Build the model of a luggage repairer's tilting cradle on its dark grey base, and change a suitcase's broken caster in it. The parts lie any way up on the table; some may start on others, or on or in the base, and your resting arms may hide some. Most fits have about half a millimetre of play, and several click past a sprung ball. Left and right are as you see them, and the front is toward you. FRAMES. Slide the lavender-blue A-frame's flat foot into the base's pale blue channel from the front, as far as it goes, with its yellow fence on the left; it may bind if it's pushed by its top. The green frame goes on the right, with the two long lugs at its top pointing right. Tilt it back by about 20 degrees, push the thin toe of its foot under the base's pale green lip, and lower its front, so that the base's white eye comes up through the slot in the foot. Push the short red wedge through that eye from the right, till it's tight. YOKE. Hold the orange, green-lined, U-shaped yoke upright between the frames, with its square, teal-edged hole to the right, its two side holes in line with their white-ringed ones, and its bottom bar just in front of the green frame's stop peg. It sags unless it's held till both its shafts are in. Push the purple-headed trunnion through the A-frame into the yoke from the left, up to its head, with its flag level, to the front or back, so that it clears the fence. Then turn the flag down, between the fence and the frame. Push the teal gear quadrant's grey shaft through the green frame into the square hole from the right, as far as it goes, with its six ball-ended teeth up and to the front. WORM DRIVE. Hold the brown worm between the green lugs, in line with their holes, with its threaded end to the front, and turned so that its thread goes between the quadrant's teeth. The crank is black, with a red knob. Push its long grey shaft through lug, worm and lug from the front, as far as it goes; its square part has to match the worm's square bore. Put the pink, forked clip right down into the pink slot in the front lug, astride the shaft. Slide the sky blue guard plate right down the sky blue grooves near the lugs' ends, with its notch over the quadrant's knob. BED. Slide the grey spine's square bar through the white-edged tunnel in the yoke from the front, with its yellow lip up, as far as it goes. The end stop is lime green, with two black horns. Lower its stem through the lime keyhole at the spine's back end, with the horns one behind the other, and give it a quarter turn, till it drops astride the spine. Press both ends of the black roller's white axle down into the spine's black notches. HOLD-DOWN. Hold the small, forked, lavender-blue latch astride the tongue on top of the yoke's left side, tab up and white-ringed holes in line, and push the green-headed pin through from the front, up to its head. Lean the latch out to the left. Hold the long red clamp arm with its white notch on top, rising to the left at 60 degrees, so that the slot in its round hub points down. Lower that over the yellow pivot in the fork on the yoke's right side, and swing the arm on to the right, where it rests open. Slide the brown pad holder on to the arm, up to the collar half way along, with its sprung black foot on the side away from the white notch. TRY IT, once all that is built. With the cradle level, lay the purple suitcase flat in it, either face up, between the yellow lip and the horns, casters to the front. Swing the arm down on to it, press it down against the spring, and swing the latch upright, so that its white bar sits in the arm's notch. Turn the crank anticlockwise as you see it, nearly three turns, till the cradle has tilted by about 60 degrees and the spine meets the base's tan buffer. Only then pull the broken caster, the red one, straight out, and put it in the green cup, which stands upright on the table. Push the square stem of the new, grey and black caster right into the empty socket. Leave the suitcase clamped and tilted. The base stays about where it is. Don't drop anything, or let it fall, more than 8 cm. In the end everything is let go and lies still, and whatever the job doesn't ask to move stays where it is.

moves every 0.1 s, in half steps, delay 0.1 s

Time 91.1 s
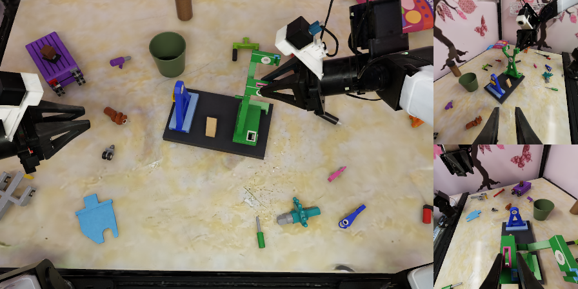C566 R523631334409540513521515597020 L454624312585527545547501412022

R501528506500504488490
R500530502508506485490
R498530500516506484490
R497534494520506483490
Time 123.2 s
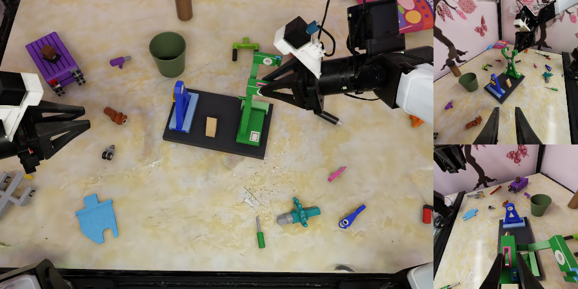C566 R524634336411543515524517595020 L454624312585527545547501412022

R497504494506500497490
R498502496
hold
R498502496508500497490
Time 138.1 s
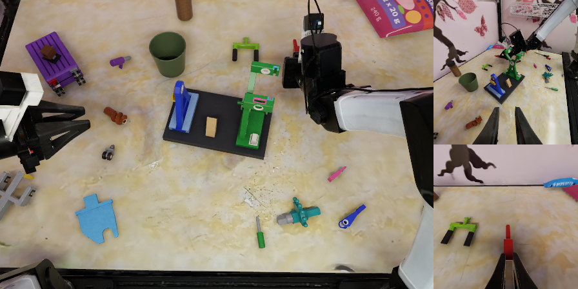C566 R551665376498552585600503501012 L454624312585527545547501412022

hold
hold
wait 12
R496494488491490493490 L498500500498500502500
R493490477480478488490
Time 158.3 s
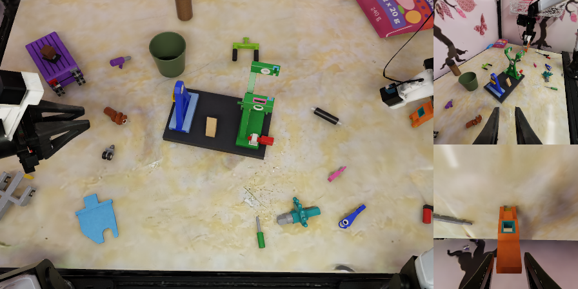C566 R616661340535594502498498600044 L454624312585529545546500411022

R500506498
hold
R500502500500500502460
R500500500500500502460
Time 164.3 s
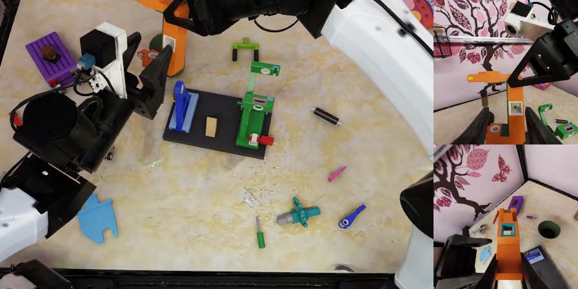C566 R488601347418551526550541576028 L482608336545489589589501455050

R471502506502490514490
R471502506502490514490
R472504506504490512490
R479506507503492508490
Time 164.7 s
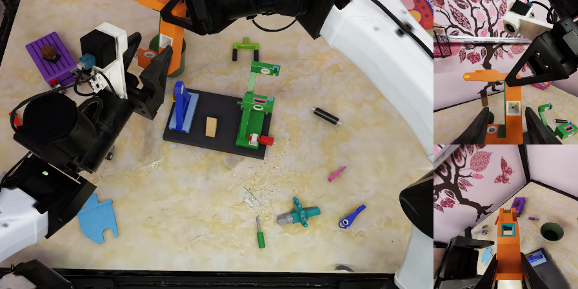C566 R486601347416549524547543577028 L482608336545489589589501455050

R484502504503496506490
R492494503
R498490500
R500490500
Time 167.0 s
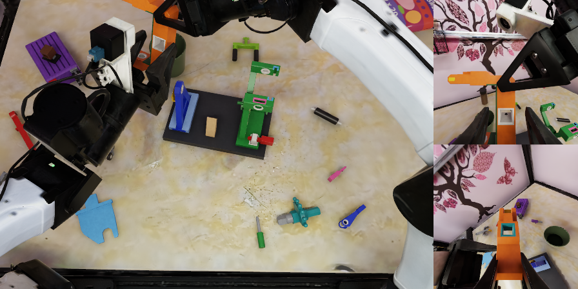C566 R484602348414546523544544578028 L483610339545493589589501455050

R500494498 L505484520
R500494498 L505482522503498496500
R500496500 L505480520505498495500
L502478516505498495500
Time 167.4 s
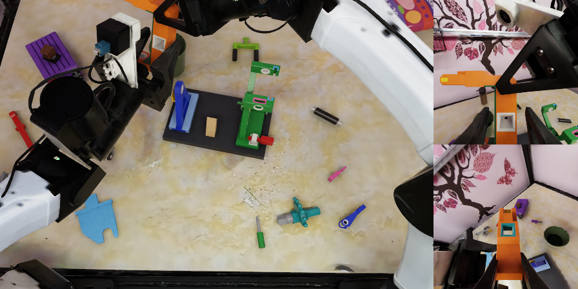C566 R484602348414546523544544578028 L484611342545494589589501455050

L497478510505500495500
L497478506505500495500
L495480505505498495500
L495480505505498495500
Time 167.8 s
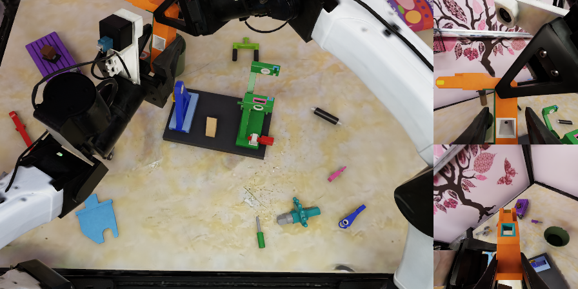C566 R484602348414546523544544578028 L485610343545494589589501455050

L495480505505498495500
L495482505505500495500
L497488504
L498496502
hold
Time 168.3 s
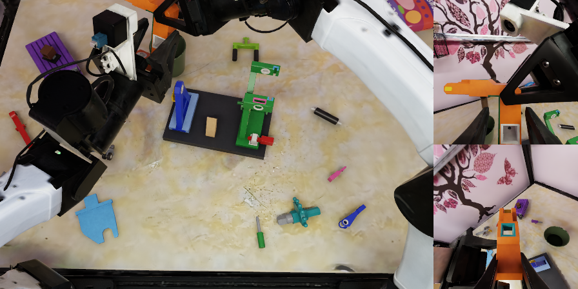C566 R484602348414546523544544578028 L484608343544491589590500456050

hold
hold
L502502500498500500460
L500502500498500500460
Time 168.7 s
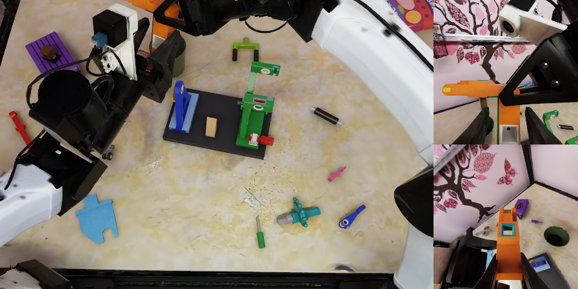C566 R484602348414546523544544578028 L484608343545490589589500455041

L500502500498500502468
L498502502498498502474
L498502502498498502474
L498502502498498502474
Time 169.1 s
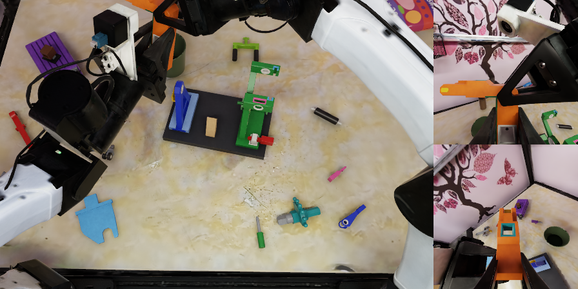C566 R484602348414546523544544578028 L485608343546490588589500454027

hold
hold
L498504500
L498504500
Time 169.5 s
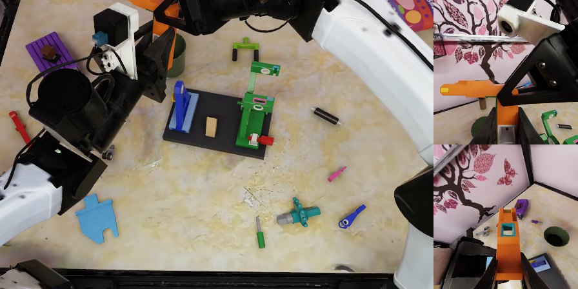C566 R484601348414546523545544578028 L485607343546491588589500454027

L498504500
L498504500
L498504500
L498504500
L498504500
hold
L498504500
L498504500
L498504500
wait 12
R500500500502498500514
R500500500500498500510
R500500500500498500509
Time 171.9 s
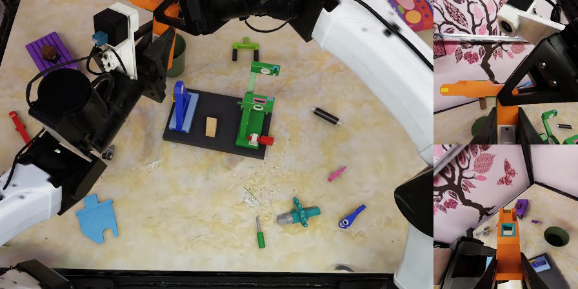C566 R484601348414546523544544578033 L484608343545492589589500455027

R500504500 L504490498503502496490
R500504498 L504490498503502496490
L504490498503502496490
R516498496 L504490498503502496490
R527494492 L504490498
R537492489496498499500 L504492498
R534492485 L504492498
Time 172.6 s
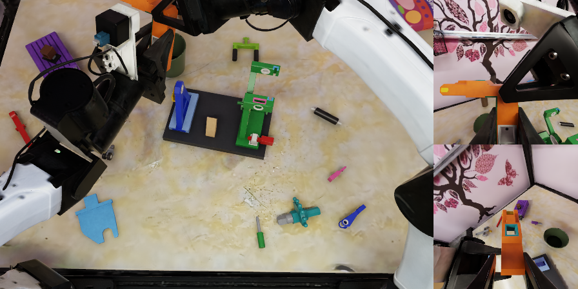C566 R484601348414545522543543579038 L484609344544493589590501456027

R547484486496502497500 L504492498
R558474484498504496500 L504490498
R551480487498506496500 L504492498
R539488489498506496500 L504494498
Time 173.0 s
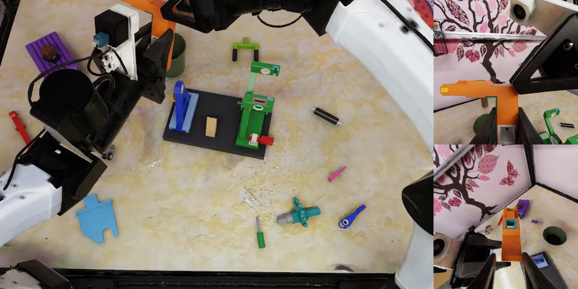C566 R488598347413544521542543580038 L484609344544492589590500456027

R525502491496504497500 L502494498
R518516496493504495500 L502496500
R518522498491504493500
R518522500491506493500
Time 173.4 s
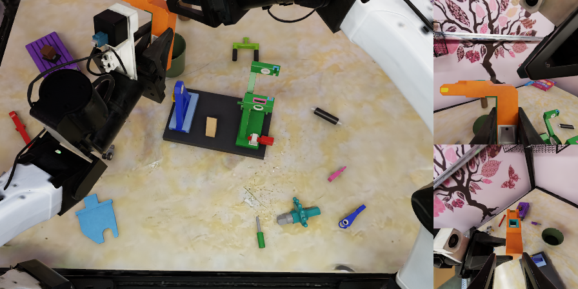C566 R490594346412543522541542581038 L484608344544492589590500456027

R516520500493506495500
R514514500495504495500
R508502501
R504496503
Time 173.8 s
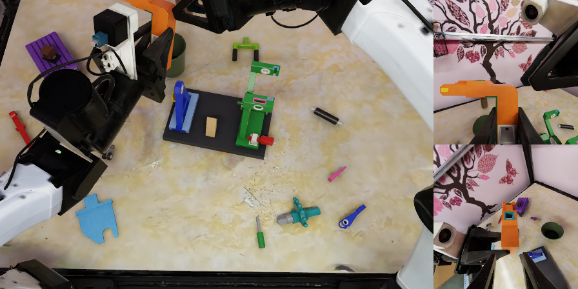C566 R492598345414546521543545578038 L484608344544491589590500456027

R502492504
R501488504
R500488502
R500490502
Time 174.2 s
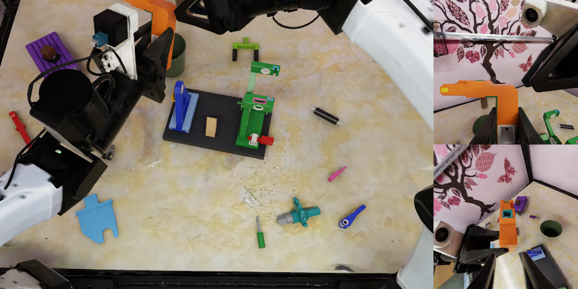C566 R492598346415547522544545578038 L484608344544492589590500456027

R498494500
hold
hold
hold
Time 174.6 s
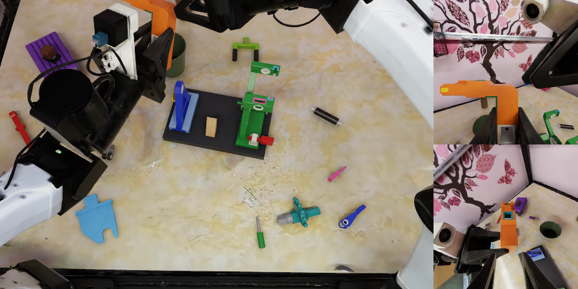C566 R492597346414547522544544578038 L484608344544492589590500456027

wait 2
R502500498501502494505
R505498493502504488505
R516510470513506462500
R526530450522508439500
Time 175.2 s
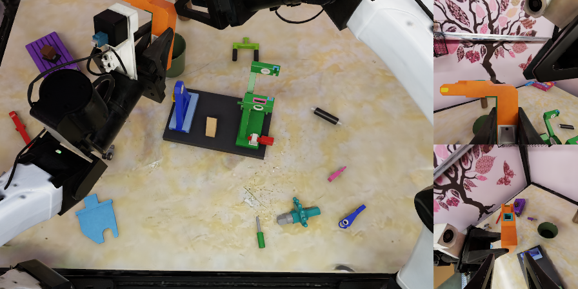C566 R494595346416548526547540579042 L484608344544492589590500456027

R538540418530502420500
R553536398535498409500
R568520404537494415505
R574512418536492421505
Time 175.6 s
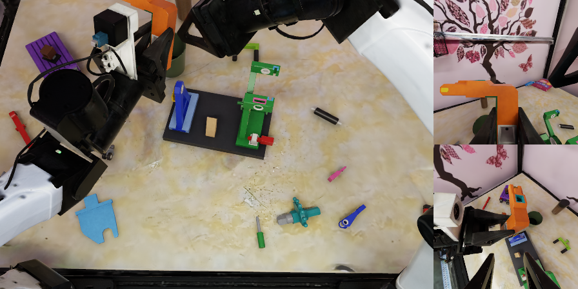C566 R495595333435567535555509583043 L484608344544492589590500456027

R561514444527494440505
R544522464518496455500
R526536481506498471505
R513546488499500480500
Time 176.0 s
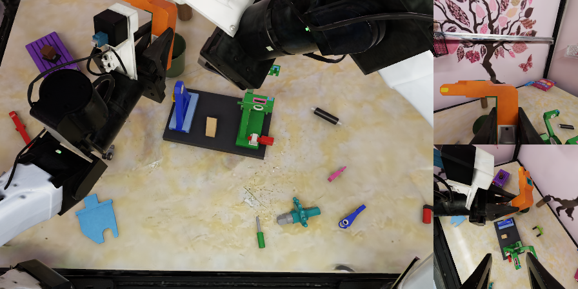C566 R502592324450574545550482585050 L484608344544492589590500456027

R505546493494500487500 L508502483510502515490
R499538496495500491500 L518504467520504532490
R496526497497500494500 L528516438535508552490
R494520497 L531526413545510565490
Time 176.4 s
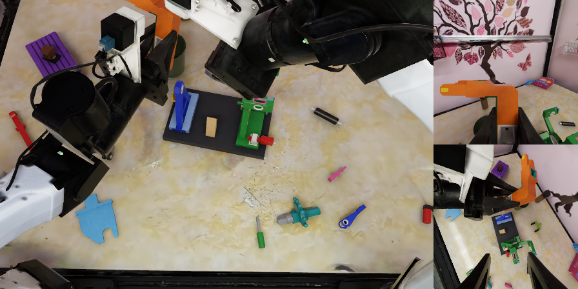C566 R504596323455577545549480585052 L486609342547491588588508454027

R494518497 L528536391558510577490
R492516497 L525536384569510584490
R494514497 L517538381577510585490
R496508501 L511538382581510582490
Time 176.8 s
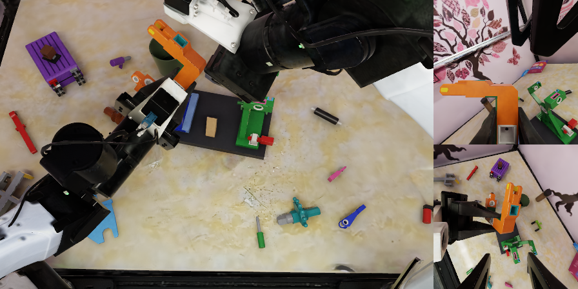C566 R504597322456578544549479585052 L493617324560490579572549451027

R496506501 L504540387587510578490
R498504500 L500540391592510575490
R498504500 L511534412592512571490
R500504500 L525524426592514569490
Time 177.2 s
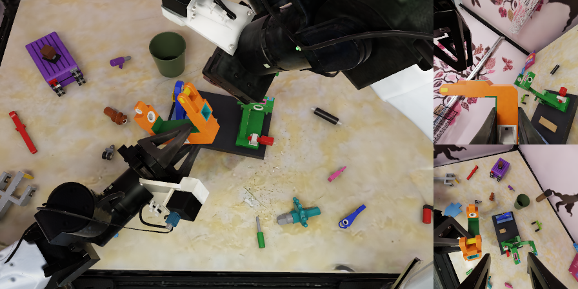C566 R503597322456578544549479585052 L496625306573487567540587472027

L554488477582514556490
L579466516571514549490
L584450556555512533490
L578440573543508521490
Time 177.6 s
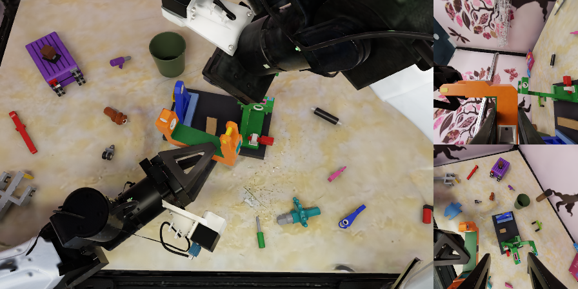C566 R503598322456578544548479585052 L505626303582489556511599503027

L557452567534508512490
L548472558526508511490
L532488546517506510490
L523492537513504506490
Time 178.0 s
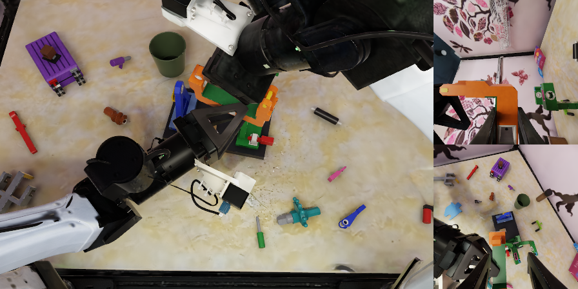C566 R503598322456578544549479585052 L515619316584487553504598518027

L512492519510502503490
L505492509506502501490
L500494502
L498492502
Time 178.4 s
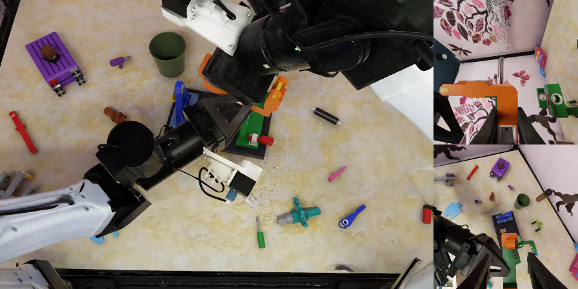C566 R503598322456578544549479585052 L517619319585487552502598521027

L498492502
L496492502
L498492502
L498494500
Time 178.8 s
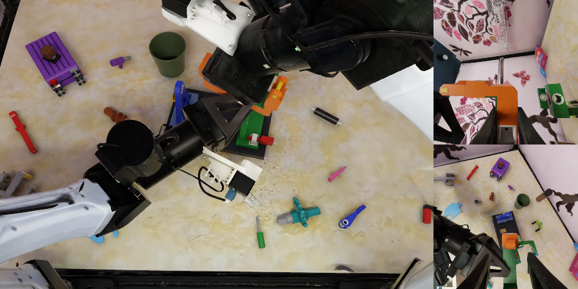C566 R503598322456578544549479585052 L517619320585487551502598522027

L500494500
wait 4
R497506508
R496512517
R495516521
R491522521
R489522524
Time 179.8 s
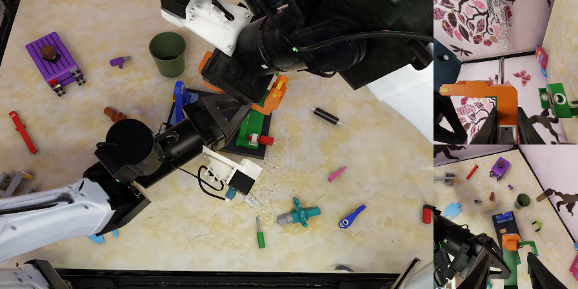C566 R503599323456579544549480585052 L517618320585487551502597522027

R489520522
R487516522
R488516520
R490512517
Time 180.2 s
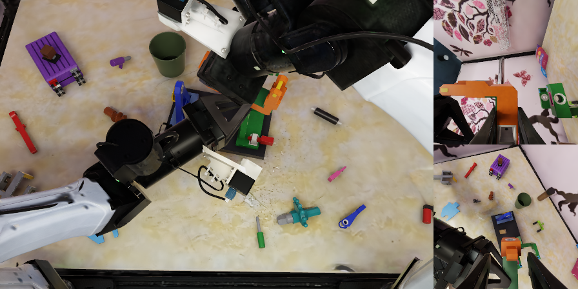C566 R502602324457579544549480585052 L517618320585487551502597522027

R492514517
R492514517
R492514515
R494508513
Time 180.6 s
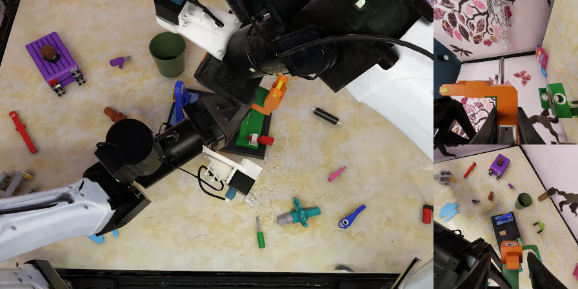C566 R501604325457579544549480585052 L517618320585487551502597522027

R496502513
R497500510
R497502510
R497502510
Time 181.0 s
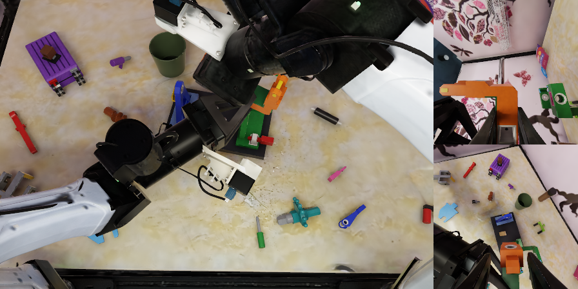C566 R500604326457579544549480585052 L517618320585486551502597522027

R499502508
R499502506
hold
hold
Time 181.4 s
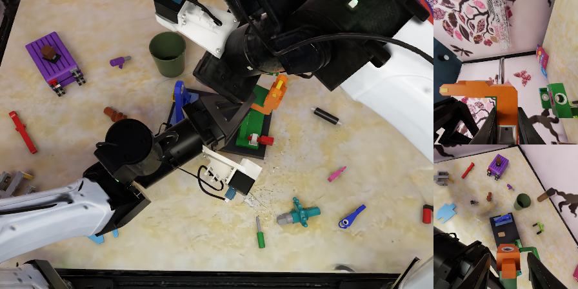C566 R500605327457579544549479585052 L517618320585486551502597522027

hold
hold
R500498500498500500460
R500498500498500500460
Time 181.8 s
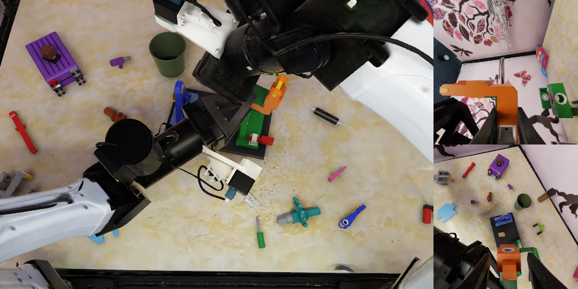C566 R500605327457579544549479585043 L517618320585486551502597522027

R500496500498500500466
R502496498500502500472
R502496498500502500472
R502498498500502500472
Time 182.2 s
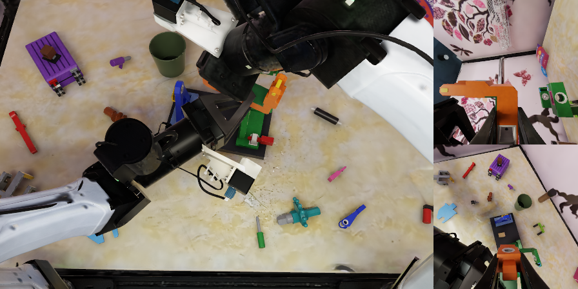C566 R500605327456579544548480585028 L517618320585486552502597522027

R502498498
R502498498
R502498498
R502498498
R502498498
R502498498
R502498498
R502498498
R504498498
R504498499
R502498500
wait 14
L500500500500500500514
L498500500500500500511
L498500500500500500510
